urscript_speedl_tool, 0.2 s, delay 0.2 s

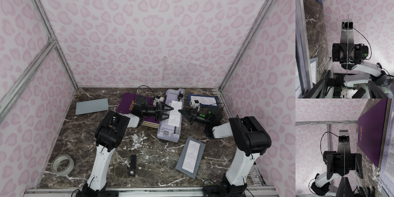R 211 719 520, -92 2 39, 1 100 -3, 1. L 155 719 508, 100 1 -5, 1 -100 2, 71. Camera 889, 2 76 65, 100 -3 0

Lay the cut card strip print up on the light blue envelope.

speedl(in_tool([0.000, 0.000, 0.000, 0.00, 0.00, 0.00]), a=5) # right
rq_move(255) # right
speedl(in_tool([0.000, 0.000, 0.000, 0.00, 0.00, 0.00]), a=5) # left
rq_move(170) # left
